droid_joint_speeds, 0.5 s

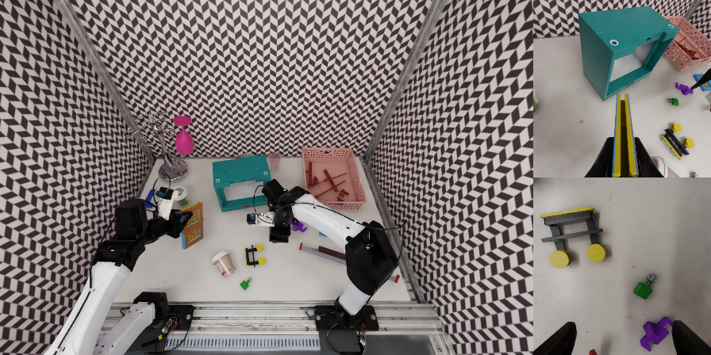R joints 38 96 75 -57 -7 -52, 263 -74 112, 9 22 -97, 100 -1 9, 83. L joints -2 46 43 -32 27 3, 265 218 227, 72 -48 -50, -43 -87 22, 14. Camera -119 -55 878, 64 1 -77, 0 -100 -1

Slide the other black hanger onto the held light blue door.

[0.24, 0.10, -0.03, 0.11, -0.06, 0.06, 0.00, 0.00, 0.00, 0.00, 0.00, 0.00, 0.00, 1.00]
